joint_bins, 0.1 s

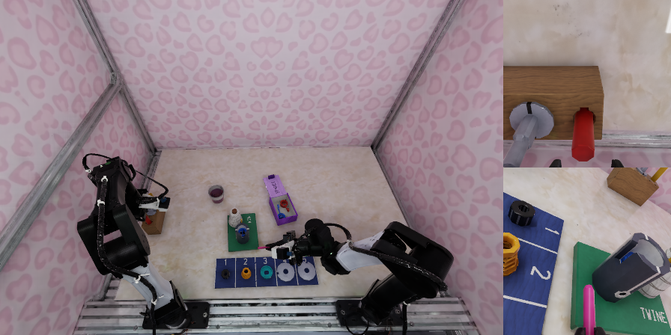R joints 42 92 19 48 -35 -49, 190 2 82, 15 92 -36, 86 6 50, 6. L joints 27 102 87 -75 0 115, 294 452 138, -1 0 -100, -100 -4 1, 32. Camera -115 61 884, 64 0 -77, -1 -100 -1

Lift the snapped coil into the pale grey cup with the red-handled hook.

128 128 128 128 128 128 0 128 128 124 132 128 128 91
